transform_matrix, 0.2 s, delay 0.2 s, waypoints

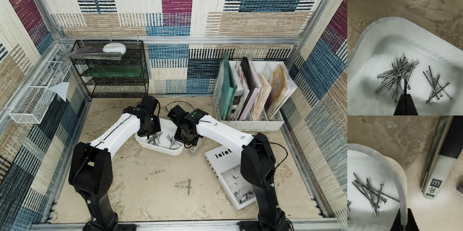R 362 -4 99, 27 4 -96, -34 -93 -13, 5. L 399 146 128, 35 -13 -93, 10 -98 18, 2. Camera -112 62 886, 62 -2 -78, -2 -100 0
right matrix: 0.900 -0.344 0.268 0.362 -0.366 -0.930 0.036 -0.004 0.237 -0.131 -0.963 0.099; gripper: 0.005
left matrix: 0.930 0.101 0.353 0.399 0.157 -0.978 -0.134 0.146 0.332 0.180 -0.926 0.128; gripper: 0.002

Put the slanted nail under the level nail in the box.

right matrix: 0.901 -0.338 0.273 0.363 -0.360 -0.932 0.035 -0.005 0.243 -0.130 -0.961 0.098; gripper: 0.000
left matrix: 0.919 0.066 0.388 0.412 0.136 -0.978 -0.156 0.140 0.369 0.196 -0.908 0.094; gripper: 0.018
